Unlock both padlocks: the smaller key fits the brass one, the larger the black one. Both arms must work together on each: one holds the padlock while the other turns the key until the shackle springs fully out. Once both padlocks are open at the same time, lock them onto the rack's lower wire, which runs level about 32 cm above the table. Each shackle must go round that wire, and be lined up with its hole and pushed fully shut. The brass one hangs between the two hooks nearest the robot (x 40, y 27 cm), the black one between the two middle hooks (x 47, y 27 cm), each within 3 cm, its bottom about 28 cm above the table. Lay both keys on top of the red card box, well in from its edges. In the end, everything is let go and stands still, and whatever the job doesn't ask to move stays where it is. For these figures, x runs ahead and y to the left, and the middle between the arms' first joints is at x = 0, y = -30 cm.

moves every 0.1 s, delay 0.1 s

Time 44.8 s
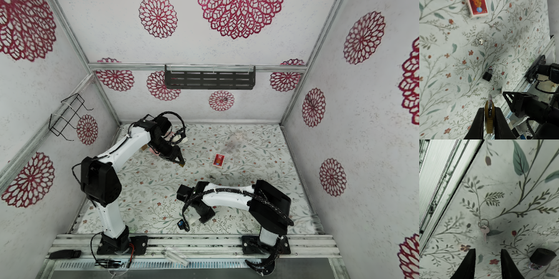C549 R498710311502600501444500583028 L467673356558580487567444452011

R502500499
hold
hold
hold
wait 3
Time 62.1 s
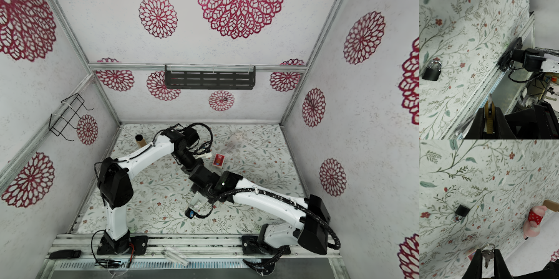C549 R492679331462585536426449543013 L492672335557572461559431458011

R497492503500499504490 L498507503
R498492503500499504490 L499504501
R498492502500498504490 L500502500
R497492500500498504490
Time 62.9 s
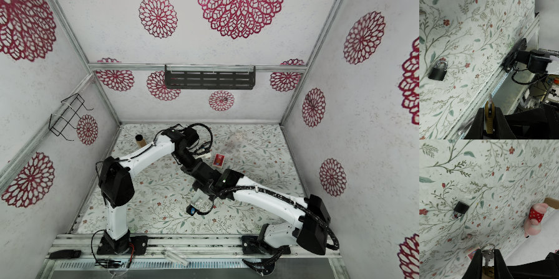C549 R494679333462585536426449544013 L492673336556574462561432458011

R495492497501498504490
R496492497500498504490
R497493497500499503490
R498494497
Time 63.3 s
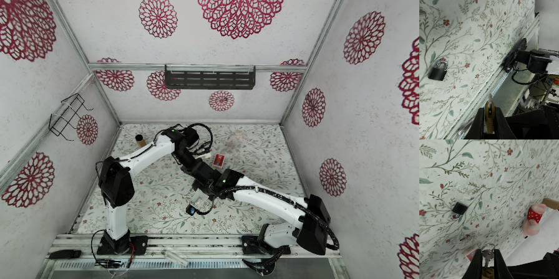C549 R493679333461585536427448543013 L492673336556574462561432458011

R498494498
R499496499
R499497500
hold
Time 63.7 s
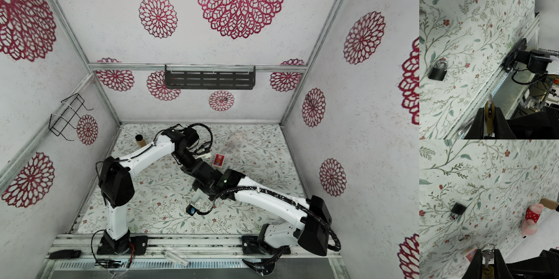C549 R493678333459584536427447543013 L492673336556574462561432458011

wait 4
R500499502
R501499503
R501499504
R501499504
R502499505
R502499506
R501500505
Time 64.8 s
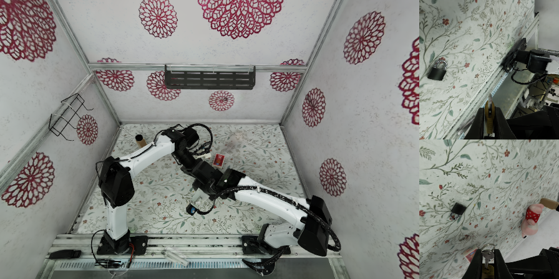C549 R493678333459584535427447543013 L492673336556573462561432459011

R501500505
R501500505
R501501505
R500501505
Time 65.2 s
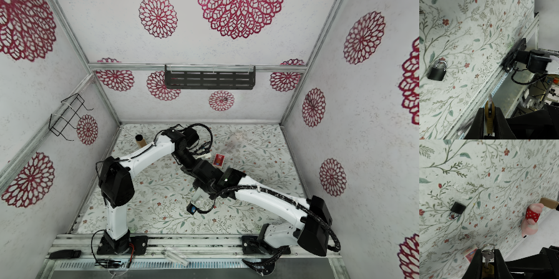C549 R493678334459584535428446543013 L492674336556573462560432458011

R500501504
R500501504
R500501504
R500501504
R500501504
R500501503
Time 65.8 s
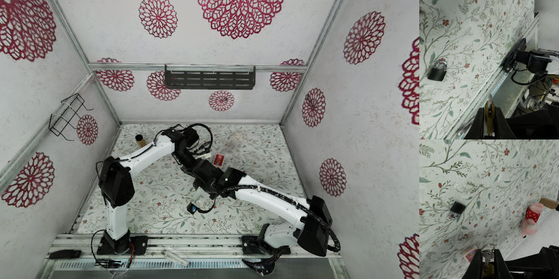C549 R493678334459584535427446543013 L492674336556573462560432458011

R500501502
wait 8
R501501502
R502500503
R503500503
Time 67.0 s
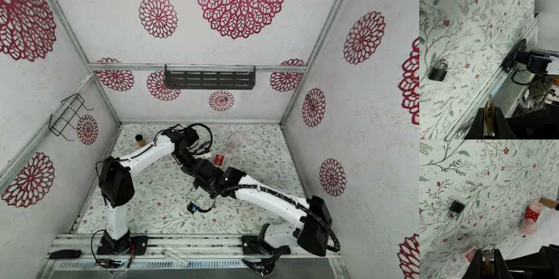C549 R493678335458584536428446543013 L491674336556573462561432459011

R503500503
R503500502
R503499502
R502499501
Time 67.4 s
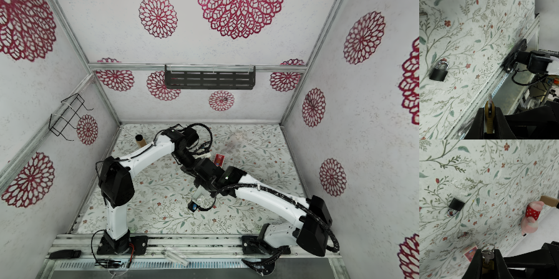C549 R494678336459584536428446543013 L491674336556574462561432458011

R502499500
hold
hold
hold
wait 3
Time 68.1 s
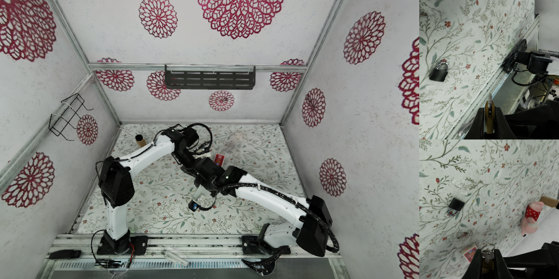C549 R494678337458584535427446543013 L492674337556574463561432458011

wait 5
R503499501
R504498502
R504498501505500506490 L500499499496500494490
R502498500509500512490 L500499499491500488490
R501499500513500517490 L500500498488501483490
R499499502514501519490 L499500500488501481490
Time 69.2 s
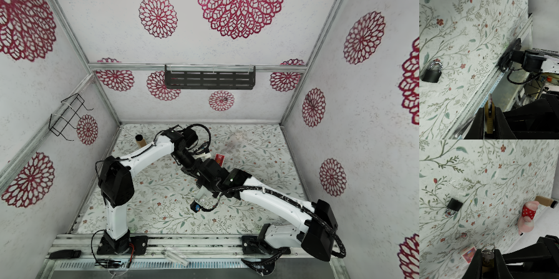C549 R495678336452579538431439540013 L492673335561567458556426462011

R499500504515501519490 L499501502488500481490
R499502505515502519490 L499502502487500481490
R499501505511502513490 L499502502491500486490
R499500506507503507490 L499500502495500491490
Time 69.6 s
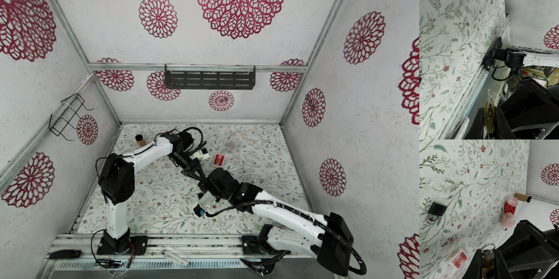C549 R494679336437562547445422529013 L492673335572549450541413473011

R499500506504503503490 L498499502499500495490
R500500505503503502490 L499500502
R500502504502502501490 L499502500
R500502503 L499502500
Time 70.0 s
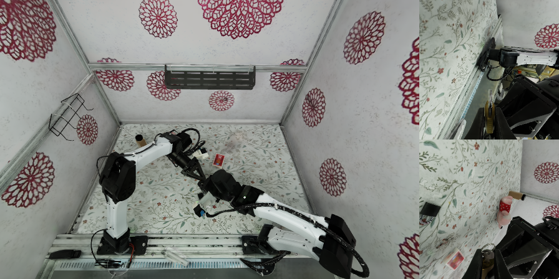C549 R494678337436559549447419527013 L491673336574544449536410476011

R501502503 L499502500
R501502502 L500502499
R501502502 L500502499
R501501501
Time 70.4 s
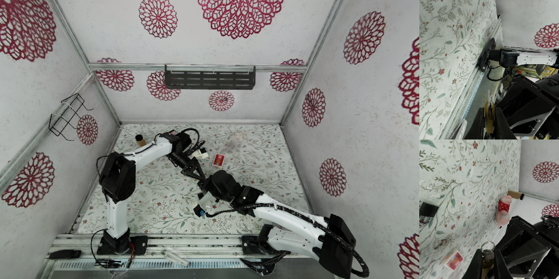C549 R494679337435557550448418526013 L491673337575543450535410475011

R501501501
hold
hold
hold
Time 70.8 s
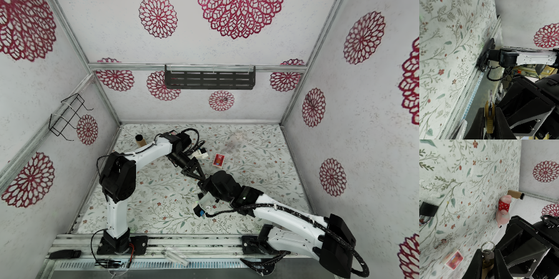C549 R494679337435557551448419526013 L491673337575543450535410475011

hold
R501501501496501494490 L499501499503500507490
R501501501491501488490 L499501499507500513490
R501500501488501483490 L499501500512500519490
R502499500486500480490 L499499500516500523490
R503496498486499481490 L499497499518500524490
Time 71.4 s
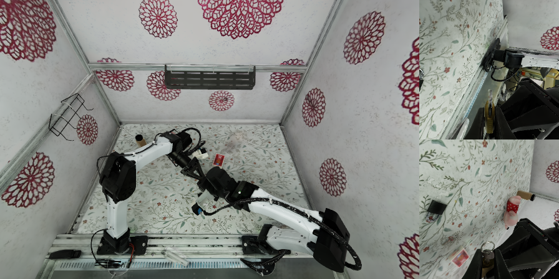C549 R494680338444569546440428534013 L491674337571550451542414473011

R502495497486499481490 L498495499519500525490
R500492498490498488490 L497493499516500519490
R500491498494498494490 L496493500512499513490
R499491498497498499490 L495493499508499508514
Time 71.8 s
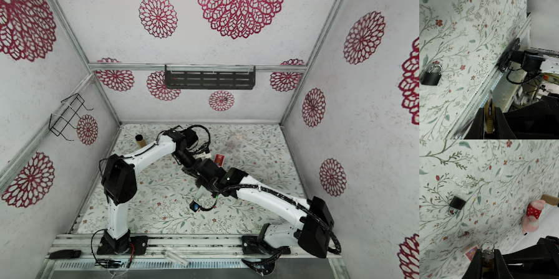C549 R496680337459584537427446543013 L492675337560568457556427462011

R498491499 L495492500507499506500
R497490500 L494492501507499505500
R496491500499498502490 L497490501507500503491
R496492500500498502490 L498490501507500502491
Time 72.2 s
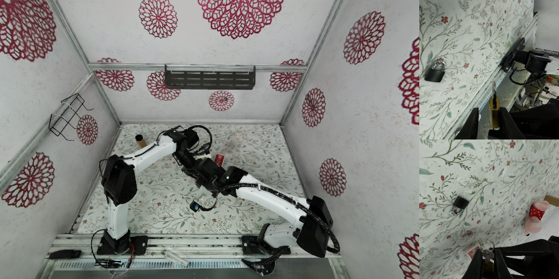C549 R496679336461585535427448543013 L492676336557571459560429462022

R497495500 L498493501506500502495
R498498500 L498498501503500502500
hold
hold
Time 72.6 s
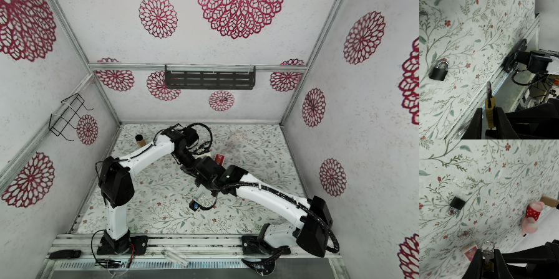C549 R495677337459584535427447542013 L491673336556574463561433458015

hold
L500501500
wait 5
L500501500499500500485
L500501500500500500485
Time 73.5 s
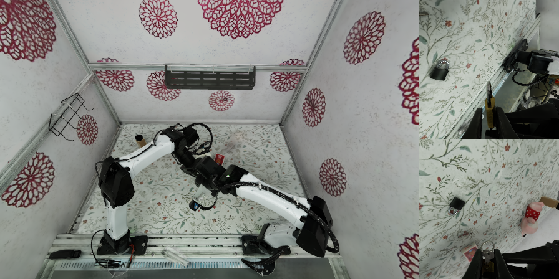C549 R495678337459584535427447542013 L491673336556574463561433458013

L500502500500500500489
L500502500500500500489
L500502500500500500490
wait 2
R500499501497504502490
R500499502494507505490
R499498502492510506490
R499498502491511506490
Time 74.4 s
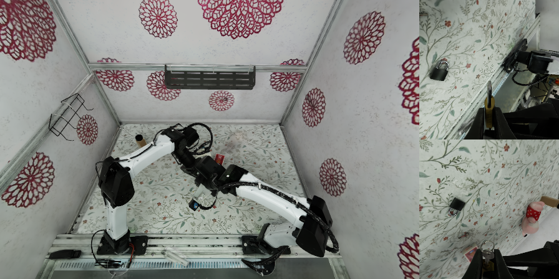C549 R495678337458584534429446545013 L491673336556574463561433458011

R500499503493509505490
R501499504495506503490
R502499505497505502490
R503499506498504501490
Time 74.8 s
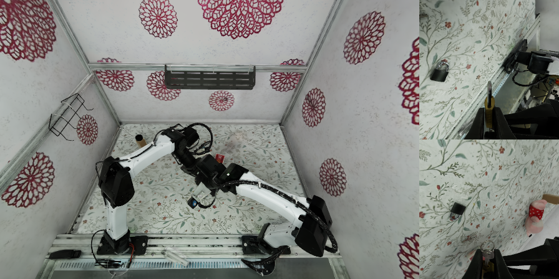C549 R494678336456585531433447551013 L492674337556574463561433457011

R503499506499504501490 L499500499
R503499506499504501490 L498500498
R503499506500504500490 L498500498
R503499506500504500490 L498500498
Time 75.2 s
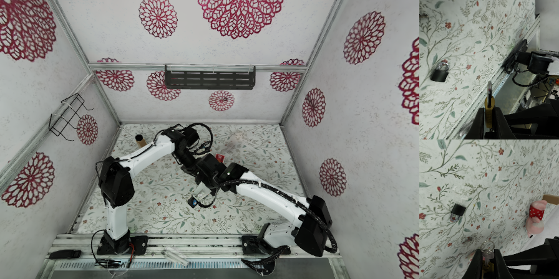C549 R494678336456585530433447552013 L492674337556574463561433457011

R503499506500504500490 L499499498
R503499506500504500490 L498499498
R503499506501504500490 L498499498
R503499506501504500490 L499500499
R501499503501504500490 L499500498
R498498501501504500490 L499499498
R496498499501504500490 L499500499
R494497496501504500490 L500500500
R492497494501503500490 L502500502
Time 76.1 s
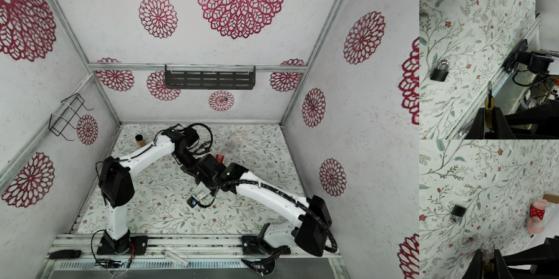C549 R494678336456585530435447554013 L491674336556574463561433458011

R491496492 L504500505
R490496491 L507500508
R488495490 L510501512
R487496487 L500498522505498499490
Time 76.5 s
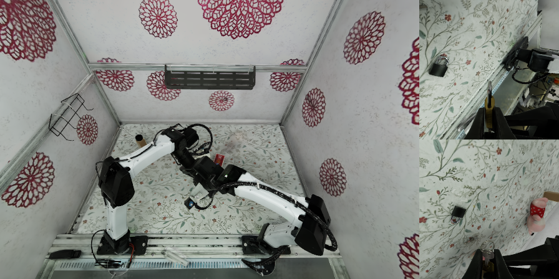C549 R493677335458585533436447555013 L490673335554575461563433459011

R486498484 L489495532508497500490
R486498483499497501490 L487494532510497499490
R493503493495503502490 L483496544515495501490
R502510500489509501490 L480502555520493503490
